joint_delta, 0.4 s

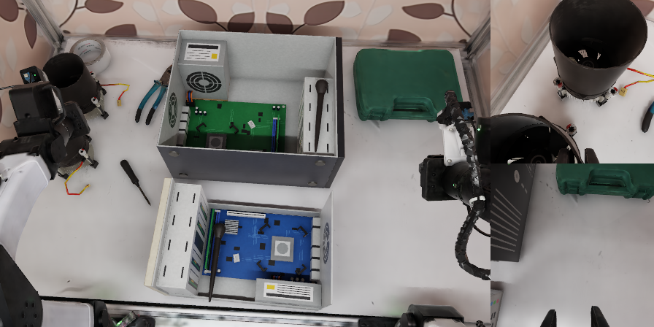R joints -2 60 66 -61 -2 -3, 267 -307 229, 57 3 -82, 4 -100 -1, 24. L joints 8 88 61 -18 -10 -10, 421 399 157, 68 27 -68, 38 -92 1, 10. Camera -3 1 857, 41 2 -91, 0 -100 -2

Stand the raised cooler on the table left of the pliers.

R500500500500500500501 L503515501507470489490
